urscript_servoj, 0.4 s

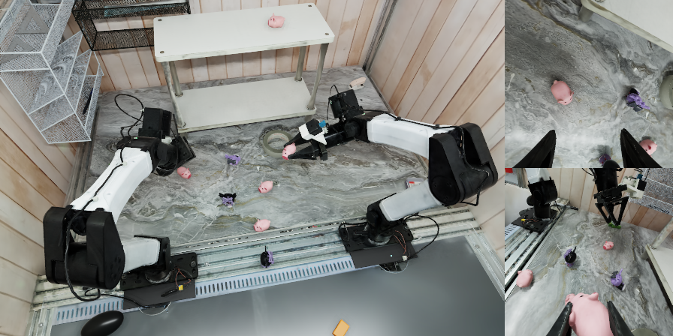R joints 15 73 41 -21 -67 -68, 215 -88 173, -2 95 -32, 96 10 25, 31. L joints -16 64 45 -38 5 -36, 274 214 128, 50 -23 -83, 22 -90 38, 59. Camera -285 108 831, 57 -10 -81, -17 -99 0
servoj([0.2532, 1.2802, 0.7092, -0.3732, -1.1682, -1.1800]) # right
rq_move(169) # right
servoj([-0.2712, 1.1099, 0.7812, -0.6554, 0.0817, -0.6318]) # left
rq_move(93) # left

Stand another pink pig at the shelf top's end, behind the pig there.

servoj([0.1407, 1.3273, 1.1636, -0.5656, -1.0606, -0.8768]) # right
rq_move(218) # right
servoj([-0.1070, 0.8458, 0.5519, -0.4697, 0.4924, -0.0230]) # left
